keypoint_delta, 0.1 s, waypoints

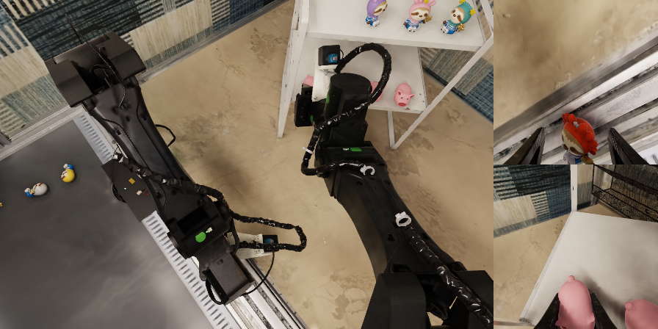R 135 520 415, -9 41 91, 100 1 9, 29. L -45 682 109, 13 99 3, 10 1 -99, 60. Camera 700, 0 91 42, 100 0 0

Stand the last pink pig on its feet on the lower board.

R505505506507498502498498501 L503501499503499494500501503
